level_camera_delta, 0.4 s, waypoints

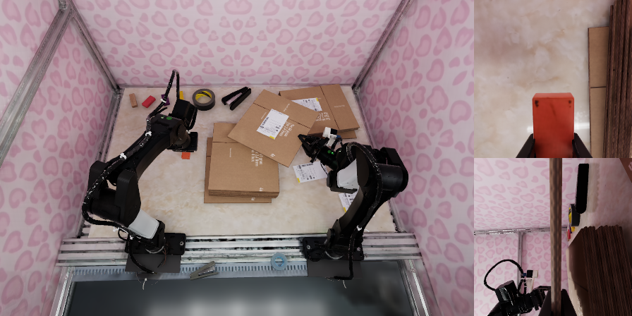R 255 819 531, -72 4 70, 1 100 -5, 6. L -173 819 490, 0 95 31, 100 1 -4, 29. Camera 941, 1 88 48, 100 -1 0

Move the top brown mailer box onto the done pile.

R580495560500565498494 L500500500500500500484
